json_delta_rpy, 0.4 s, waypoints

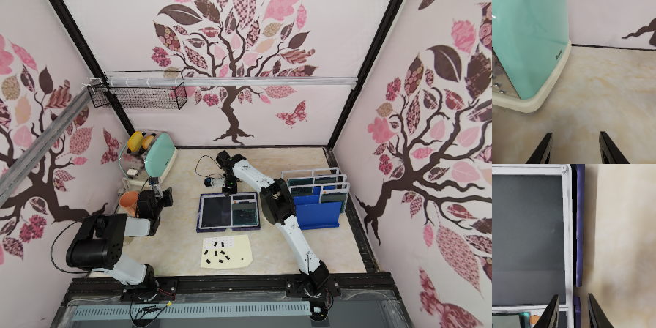R 400 30 46, 2 24 -97, 100 4 3, 27. L 393 319 89, 92 4 -39, 5 -100 2, 44. Camera -127 -62 892, 64 0 -77, -2 -100 -1

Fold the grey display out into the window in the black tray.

{"right": {"position": {"x": -9.6, "y": -2.2, "z": 36.2}, "rotation": {"roll": -0.5, "pitch": 0.3, "yaw": -0.2}}, "left": {"position": {"x": -4.5, "y": -21.5, "z": -0.1}, "rotation": {"roll": 1.5, "pitch": 1.6, "yaw": -5.7}}}
